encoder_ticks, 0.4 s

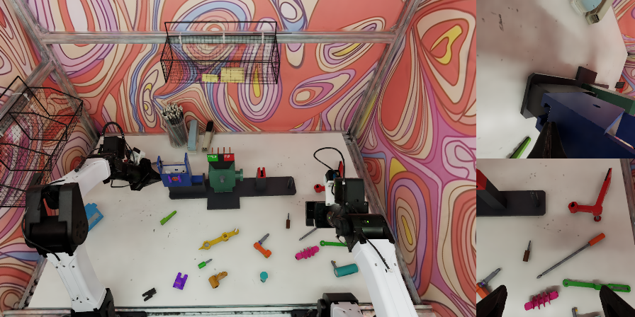R joints 0 53 51 -50 1 -1, 255 -308 183, 61 -1 -79, -1 -100 1, 92. L joints 3 112 80 -36 39 -28, 442 223 93, 33 -61 -72, 25 -67 69, 0. Camera -129 -56 880, 64 0 -77, -1 -100 0
2052,2648,2623,1474,2058,2042,92,2079,3318,2961,1642,2492,1731,0

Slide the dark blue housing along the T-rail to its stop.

2052,2648,2623,1474,2058,2042,92,2055,3310,2948,1662,2486,1710,0
